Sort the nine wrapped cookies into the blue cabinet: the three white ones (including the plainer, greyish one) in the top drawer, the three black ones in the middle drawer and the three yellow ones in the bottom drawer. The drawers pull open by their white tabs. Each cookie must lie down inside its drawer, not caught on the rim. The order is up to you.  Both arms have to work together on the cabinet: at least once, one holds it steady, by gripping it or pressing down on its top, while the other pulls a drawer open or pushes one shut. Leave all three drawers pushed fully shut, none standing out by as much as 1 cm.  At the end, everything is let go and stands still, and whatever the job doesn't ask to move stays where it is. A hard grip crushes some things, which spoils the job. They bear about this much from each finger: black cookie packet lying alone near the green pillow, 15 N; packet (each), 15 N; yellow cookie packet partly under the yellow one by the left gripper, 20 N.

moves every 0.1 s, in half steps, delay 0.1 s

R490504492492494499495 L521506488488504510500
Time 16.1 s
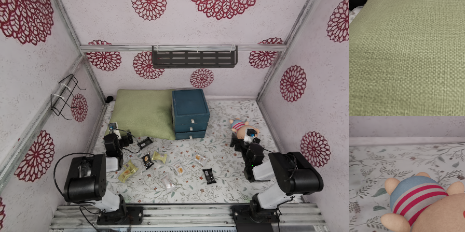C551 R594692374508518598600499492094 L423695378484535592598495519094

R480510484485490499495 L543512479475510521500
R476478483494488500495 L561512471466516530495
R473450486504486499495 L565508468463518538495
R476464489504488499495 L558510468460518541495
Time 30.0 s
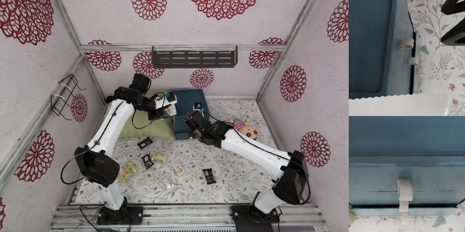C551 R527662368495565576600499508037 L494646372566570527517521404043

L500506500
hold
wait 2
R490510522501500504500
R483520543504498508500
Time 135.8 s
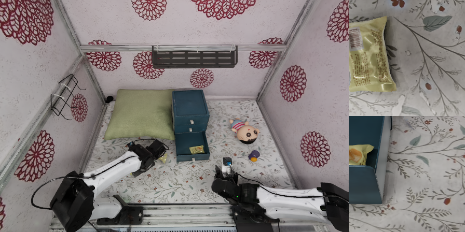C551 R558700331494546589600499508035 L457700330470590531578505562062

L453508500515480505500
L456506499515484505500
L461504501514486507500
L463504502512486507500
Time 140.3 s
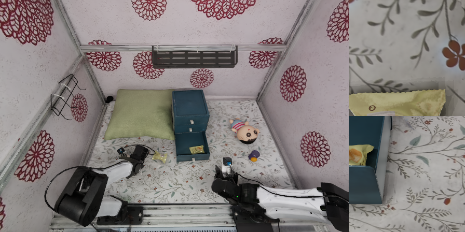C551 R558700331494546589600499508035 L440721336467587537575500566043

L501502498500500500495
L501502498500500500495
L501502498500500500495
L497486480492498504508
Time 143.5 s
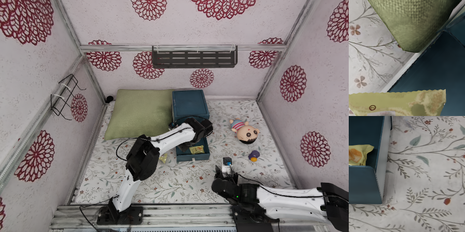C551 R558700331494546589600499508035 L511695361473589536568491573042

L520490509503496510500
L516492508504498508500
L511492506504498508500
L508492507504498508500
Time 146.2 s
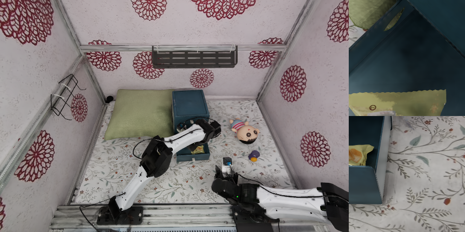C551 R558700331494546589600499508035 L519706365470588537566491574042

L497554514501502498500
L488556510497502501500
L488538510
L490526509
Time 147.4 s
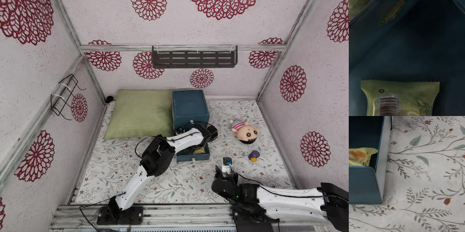C551 R558700331494546589600499508035 L517714366469588537567492574054

L494422481496506505500
L504398484498510499500
L504396482501524496500
L499394480503536492500
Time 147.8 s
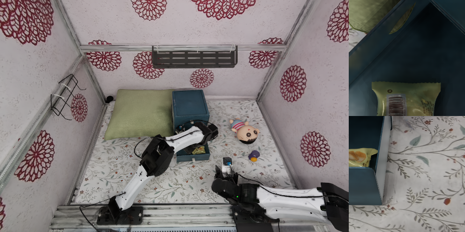C551 R558700331494546589600499508035 L517707366468588536569496572054

L488404474500546494500
L488424474499552496500
L489448477496556499500
L491464478493558502500
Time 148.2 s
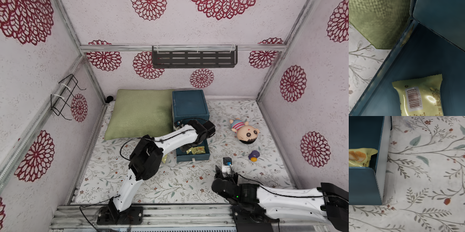C551 R558700331494546589600499508035 L511697361475588540584499555054

L490470480493558502500
L489468483492558499500
L488466485492558499500
L492466487492558497500
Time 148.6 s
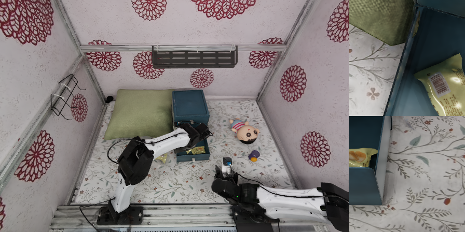C551 R558700331494546589600499508035 L506697357480589540595508530054

L494470487491560497500
L494474487488560498500
L495476490488560498500
L497478490486560497500
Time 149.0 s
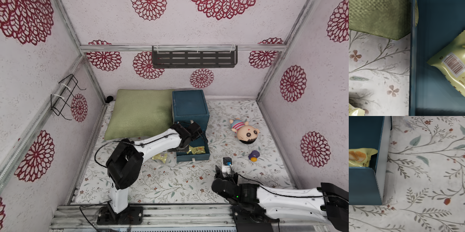C551 R558700331494546589600499508035 L501696355487592537599513503054

L499478491485560495500
L500478494486560493500
L502480494484560492505
L504480495484560490505
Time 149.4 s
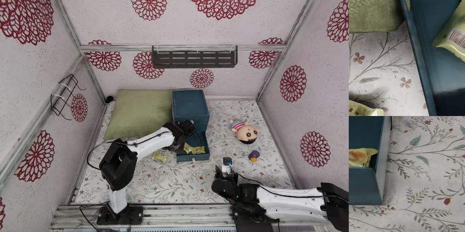C551 R558700331494546589600499508035 L497697354493595529596515476056

L504480495484560490500
L502480494485560488500
L500480494488560487500
L501480492488560487500
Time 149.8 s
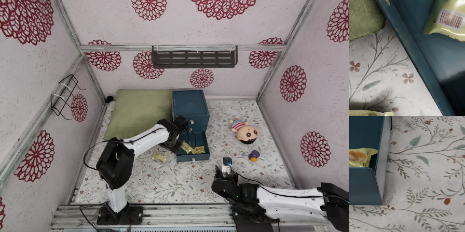C551 R558700331494546589600499508035 L495698355500598521586511451059

L499480491488562485500
L499480491489562483500
L494482492491562484500
L493484489492562482500
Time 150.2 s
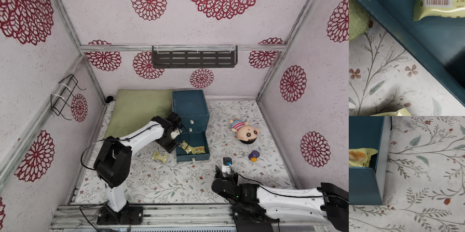C551 R558700331494546589600499508035 L491699356506599514570505429059

L492484487493562483505
L490484486496562482505
L489484483497564480500
L488482485499564478500
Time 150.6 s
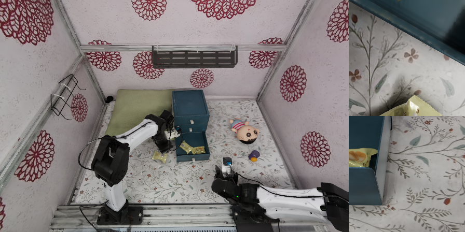C551 R558700331494546589600499508035 L485701355513599505546498411063

L486480485501564475500
L487478483502562475500
L487478483503562474500
L487478483505562474500
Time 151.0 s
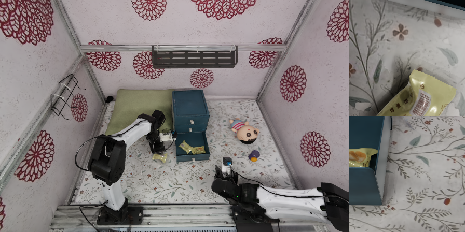C551 R558700331494546589600499508035 L479702354518598499523495403063

L499476485504548476500
L501476485506544479500
L505476487506540479500
L500478487504536478500
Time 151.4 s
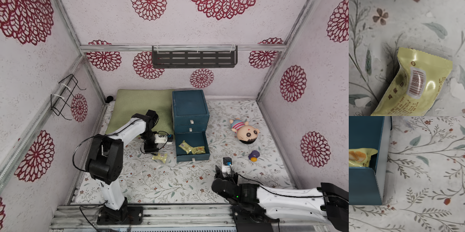C551 R558700331494546589600499508035 L475703354523597495499495400063

L502476488503528480500
L507478488503526480500
L508480488502526482500
L507480488500528481500
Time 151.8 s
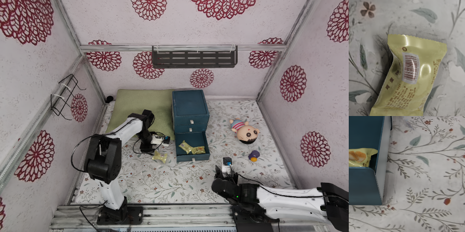C551 R558700331494546589600499508035 L472703353525597494487497401063

L503480491501528479500
L508482490500522481500
L513482492500516483500
L520482490497510484500
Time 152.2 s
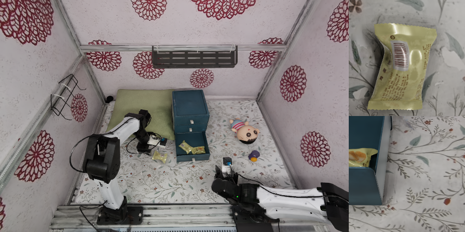C551 R558700331494546589600499508035 L470703353527596493478499402063

L520482490497506486500
L520484492497502486500
L521484495497500486500
L518484496498500489500
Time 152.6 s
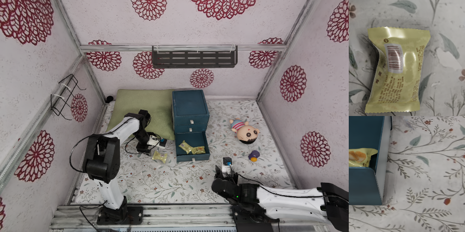C551 R558700331494546589600499508035 L471702352529595491475498403063

L513486498499500491500
L509488503
L505492504
L501494503
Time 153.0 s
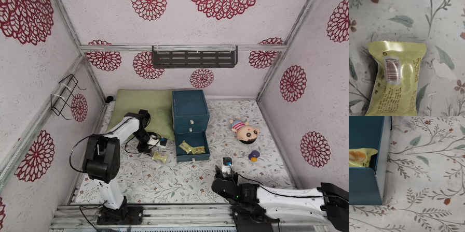C551 R558700331494546589600499508035 L473701352533594490475498403063

L499498502
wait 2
L510516508506502500500
L522532514509506499500
L532552511509510499500
L537570505506512500500
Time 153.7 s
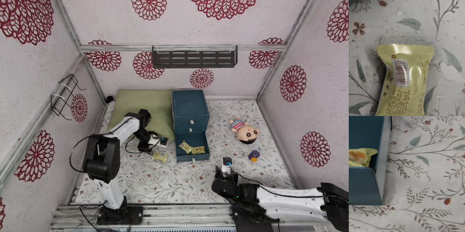C551 R558700331494546589600499508035 L474702354534594493474502404063

L531582496502510501500
L525586496499506502500
L518578498
L513572498
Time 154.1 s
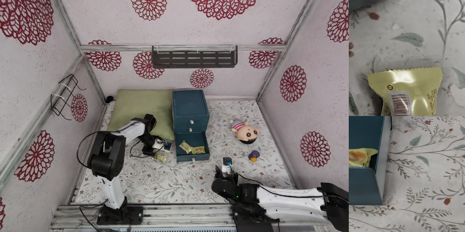C551 R558700331494546589600499508035 L478712352533594490469501405063

L507562492497500501500
L505554487495498502500
L504540489495498502495
L504530489497498503495
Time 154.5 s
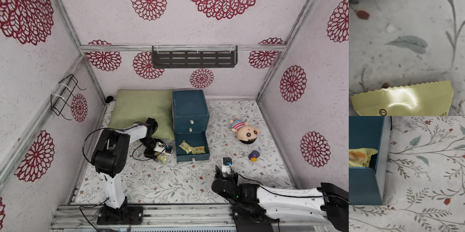C551 R558700331494546589600499508035 L479718352533594490469500405062

L503524491497500503495
L501522490497500503495
L500522489495498502495
L500522489495498502495
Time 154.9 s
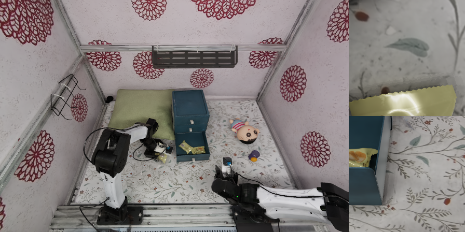C551 R558700331494546589600499508035 L479719352533594490469501405054

L500520489497500503495
L501512492
L501504498
L499504497
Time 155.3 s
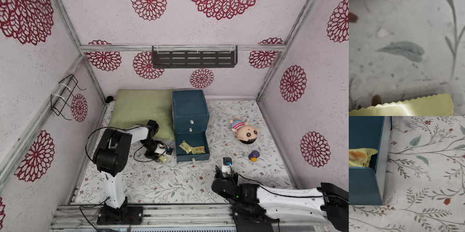C551 R558700331494546589600499508035 L480721351533594489469499405049

L497504497
L497504497
L497504497499500502495
L497504497499500502495
L498504495497500503495
L496504494497500503495
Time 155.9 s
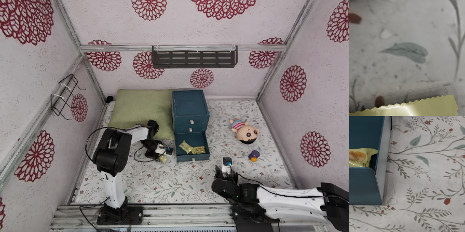C551 R558700331494546589600499508035 L480721351533594490469500405043

L496504494497500503495
L496504494497500503495
L496504494497500503495
L495504496497500503495
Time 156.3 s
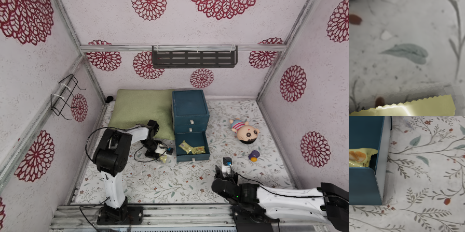C551 R558700331494546589600499508035 L480721351533594490469500405037

L493504495497500503495
L495504496497500503495
L495504496497500503495
L495502496497500503495
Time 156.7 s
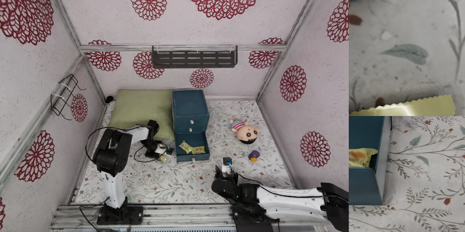C551 R558700331494546589600499508035 L480721351533594490469500405035

L495502496497500503508
L488484487494500504500
L482464479489500507500
L482440485492500510500
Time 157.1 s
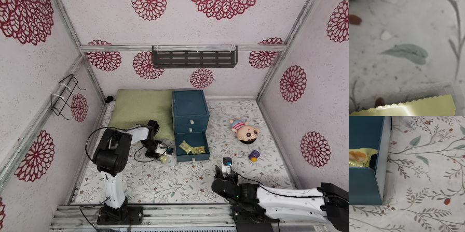C551 R558700331494546589600499508035 L479721350532594488469498405035

L485414499501498509500
L506394525520496509500
L523384542532494511500
L541386545539492516500
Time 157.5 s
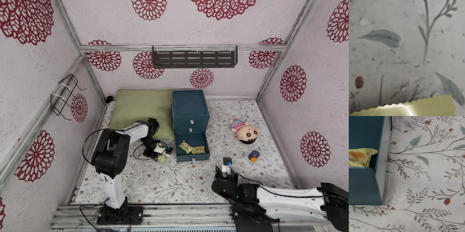C551 R558700331494546589600499508035 L478712349523597488470496405035

L546394544538490518500
L548402543540486519500
L548402545542484519500
L555406549543482517500
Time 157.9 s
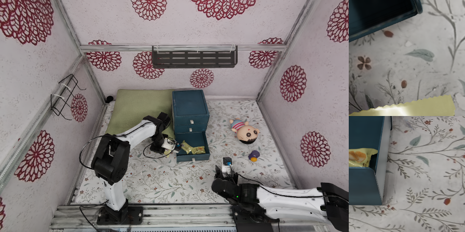C551 R558700331494546589600499508035 L487702353511599504470507405035

L562410552543484516500
L544432543533486508500
L549460537529486508500
L556476533524486509500
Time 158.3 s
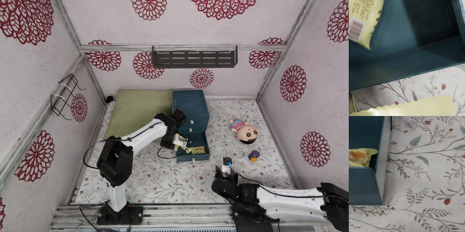C551 R558700331494546589600499508035 L497694358500598521472520406035

L549474535522488504500
L565474532525490501500
L567474533525488501500
L580478537527486501500
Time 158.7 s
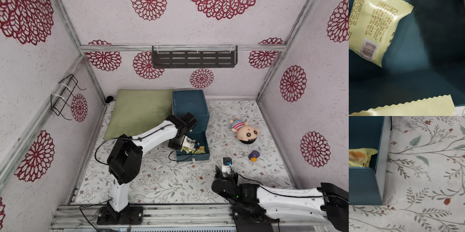C551 R558700331494546589600499508035 L505696359494596527472524407035

L590486534525488501500
L584486532523488500500
L571480534522488499500
L558474534520488497500
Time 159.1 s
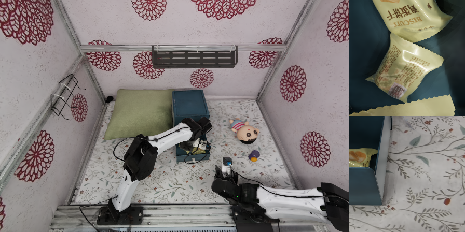C551 R558700331494546589600499508035 L519699362489593534473530409035

L546468531518490496500
L536466530515492495500
L532466529513492492500
L527468525513494492500
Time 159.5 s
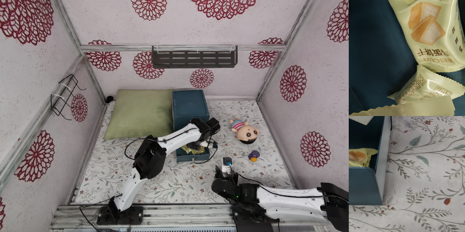C551 R558700331494546589600499508035 L525699365487591538475534409035

L524470521511494493500
L527472520511496493500
L529472521512496491500
L527472520511496493500
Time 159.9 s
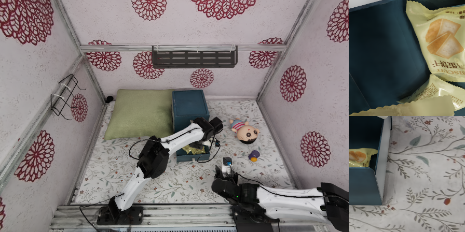C551 R558700331494546589600499508035 L528699366486591540476536410035

L523472519509496493500
L519470518510498491500
L510472514507498492500
L508472513507498492500
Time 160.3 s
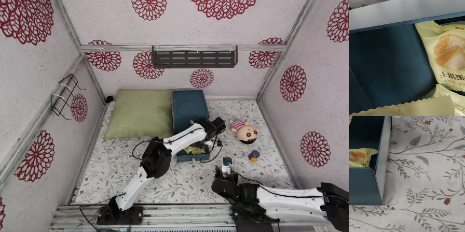C551 R558700331494546589600499508035 L530699367486590541477537410035

L508472513507498492500
L510472514508498490500
L510472514508498490500
L509476512507498492500
